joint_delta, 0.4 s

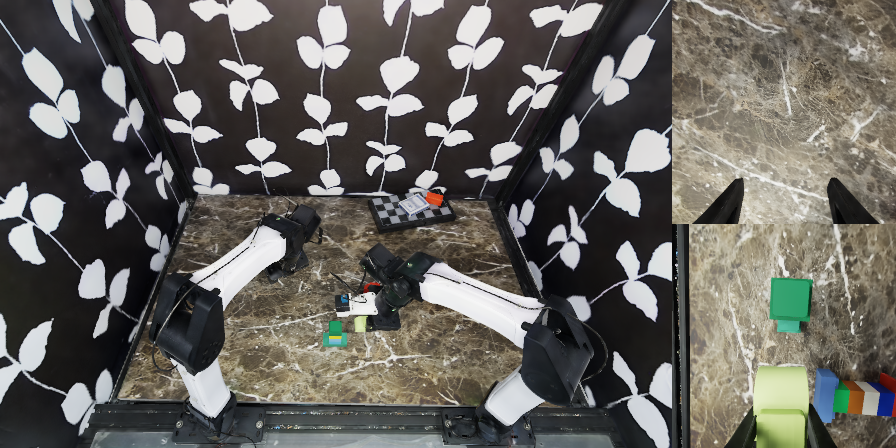R joints 47 93 71 -56 -15 -46, 202 -38 128, -5 32 -94, 100 5 -4, 30. L joints -28 101 83 -65 -19 -60, 337 186 148, 26 21 -94, 55 -83 -4, 60. Camera -125 52 898, 64 -1 -77, 0 -100 1

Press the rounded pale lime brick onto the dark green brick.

R596609646520541618470 L500500500500500500501
